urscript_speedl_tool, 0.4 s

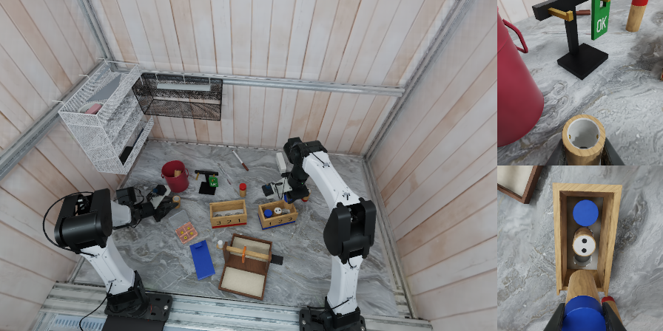R 157 725 455, -11 99 -3, -27 -1 96, 29. L -292 837 500, 71 42 57, 60 5 -79, 29. Camera 880, 1 77 64, 100 -2 0

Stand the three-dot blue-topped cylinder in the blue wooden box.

speedl(in_tool([0.001, -0.004, -0.001, 0.00, 0.00, -0.02]), a=5) # right
rq_move(204) # right
speedl(in_tool([0.002, -0.004, 0.001, -0.01, 0.05, -0.03]), a=5) # left
rq_move(206) # left
